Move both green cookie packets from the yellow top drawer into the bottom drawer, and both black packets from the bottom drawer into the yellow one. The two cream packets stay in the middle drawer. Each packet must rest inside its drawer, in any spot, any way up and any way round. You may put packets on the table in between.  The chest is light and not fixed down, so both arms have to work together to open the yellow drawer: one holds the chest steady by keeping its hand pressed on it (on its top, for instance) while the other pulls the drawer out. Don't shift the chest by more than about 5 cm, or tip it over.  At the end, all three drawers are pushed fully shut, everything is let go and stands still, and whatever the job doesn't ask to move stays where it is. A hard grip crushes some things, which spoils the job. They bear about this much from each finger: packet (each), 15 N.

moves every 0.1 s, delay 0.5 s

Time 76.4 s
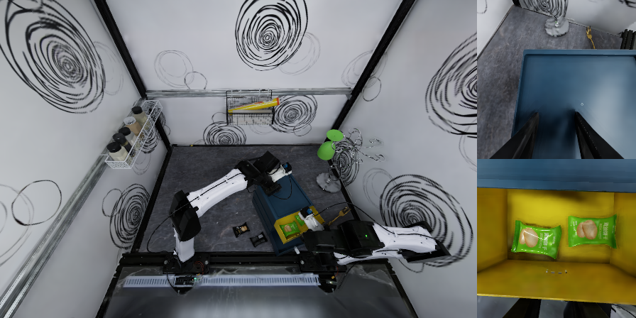C550 R569682299480591536591504541038 L547669351556579524538501408053

L503499508496498501500
L506500513497498501500
L506502516
L506504515
R500500500500500500490 L500500500500500500500
L500500500
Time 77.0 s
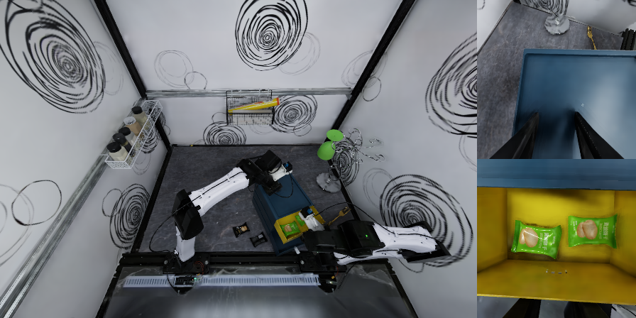C550 R569682298480591536592505540038 L547669352554581522539499408053

L499500498
L499500498
L499501501
L499502503498500499500
L499503504
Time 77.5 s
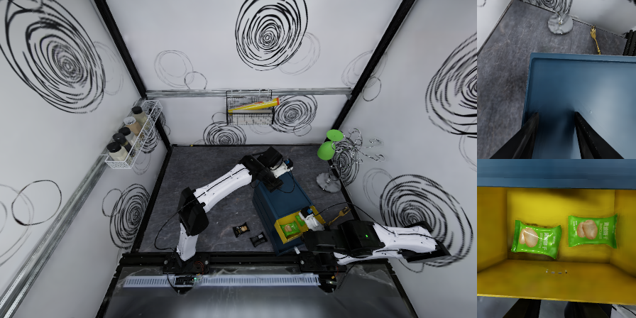C550 R570682298480591536592505540038 L548669355553582523541499409053

L499504505
L499506506
L499508507
L498508509
L496508512
L495508513
L495508514
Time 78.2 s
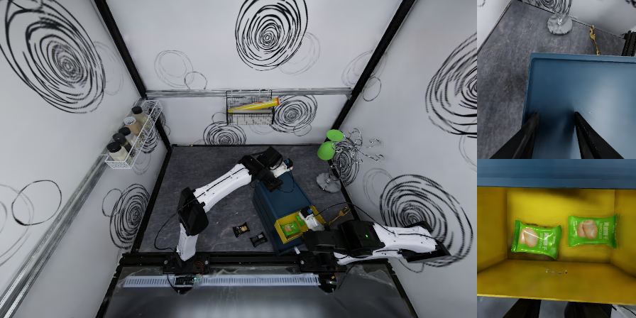C550 R570682298480591536592505540038 L548669355553582522540498409053

L495508514
L494508514
L493508515
L493508517
L492509519
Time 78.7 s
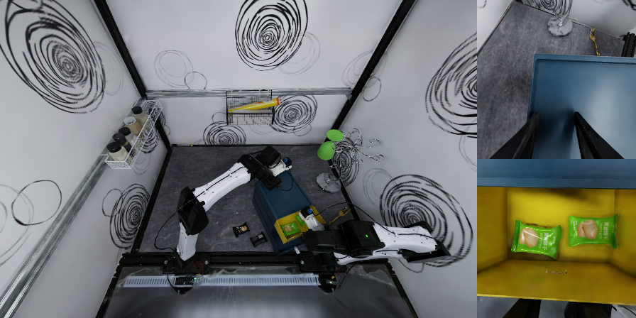C550 R570682298480591536592505540038 L548669357555581521540497408053

L491509522502498502500
L490509525502497503500
L489509528503497503500
L489509528504496503500
L487510530504495503500
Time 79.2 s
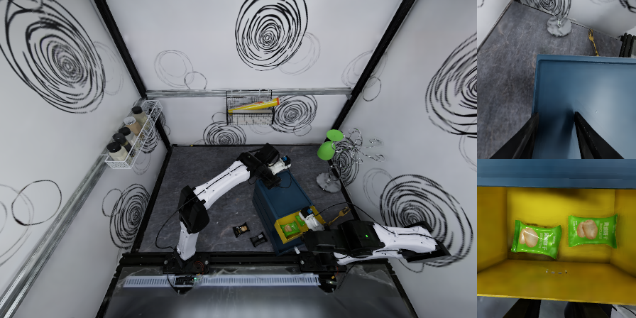C550 R570682298480591536592505540038 L547669358556581519538495408053

L486511533505494504500
L486511533505494504500
L486511533506493504500
L487511533506493504500
L487511533506493505500
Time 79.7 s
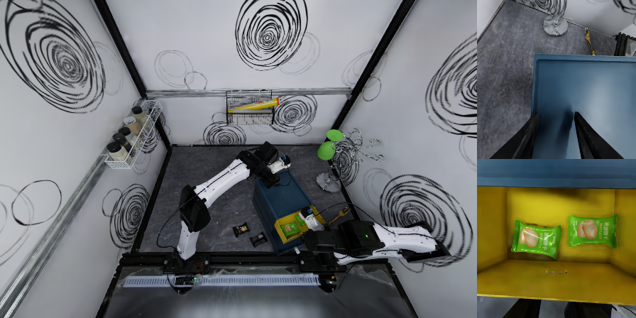C550 R570682298480591536592505540038 L547668357557581514535492407053

L487511533507493505500
L487511533507492505500
L487511533507492504500
L487511533507492504500
L487511533507492504500
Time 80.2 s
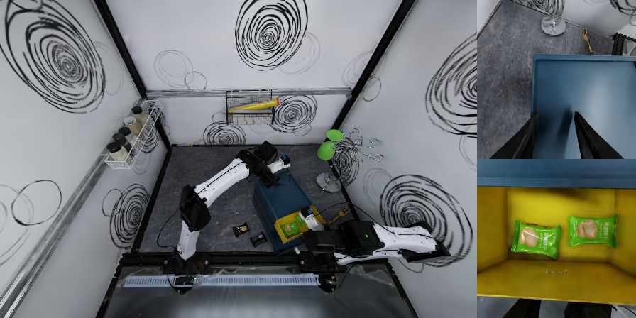C550 R570682298480591536592505540038 L547668357558581512534490406053

L487511533507492504500
L487511533507492504500
L487511533507492504500
L487511533507492504500
L487511533507492504500
L487511533507492504500
L487511533507492504500
L500500500500500500500
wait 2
L500500503
R500500500500500500518 L499501504502499500500
R500500500500500500518 L499502504
R500499502502499500530 L500502505503498500500
R499498505504498499518 L500502507504497501500
R497494503505497498516 L500504507505497501500
R495489499506497497508 L499506508506496502500
